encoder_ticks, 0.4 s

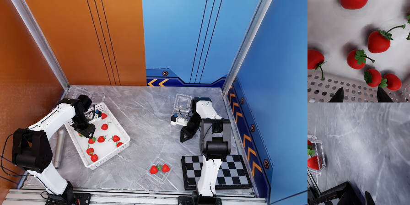R joints 0 115 87 -81 -23 -59, 300 -243 79, -31 38 -87, 74 -47 -47, 22. L joints -7 100 78 -71 0 22, 300 269 102, -5 1 -100, -50 -87 2, 44. Camera -141 -108 920, 64 3 -77, 3 -100 -1
2050,3360,3033,1122,1789,1376,22,1971,3182,2933,1238,2046,2299,44

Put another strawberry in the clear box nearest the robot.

2050,3360,3033,1122,1789,1376,22,1977,3185,2892,1303,2045,2306,43
